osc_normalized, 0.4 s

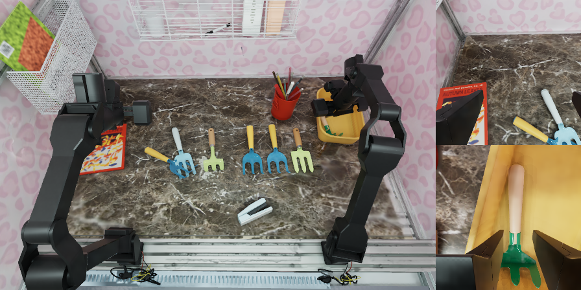R 468 -383 69, 17 2 -99, 14 -99 0, 28. L 347 300 272, 76 0 -65, -1 -100 -2, 85. Camera -105 23 813, 52 2 -86, 0 -100 -2

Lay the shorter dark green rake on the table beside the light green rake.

[0.034, 0.010, -0.187, 0.000, 0.000, 0.000, 0.33, 0.000, 0.000, 0.000, 0.000, 0.000, 0.000, -0.99]
